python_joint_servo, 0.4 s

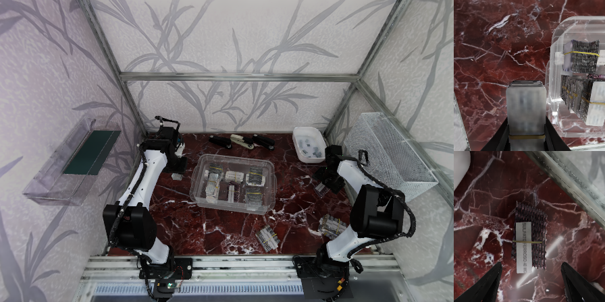R joints -11 97 67 -49 13 37, 331 -404 77, 17 -25 -95, -77 -64 3, 76. L joints -4 90 86 -68 1 3, 343 274 187, 30 -4 -95, -14 -99 0, 36. Camera -120 76 883, 63 -1 -77, -1 -100 1
right.servo_j([-0.200, 1.688, 1.172, -0.847, 0.221, 0.654])
right.gripper.move(0.076)
left.servo_j([-0.072, 1.576, 1.493, -1.185, 0.010, 0.051])
left.gripper.move(0.036)

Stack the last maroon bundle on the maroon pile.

right.servo_j([-0.211, 1.686, 1.152, -0.823, 0.187, 0.650])
left.gripper.move(0.023)
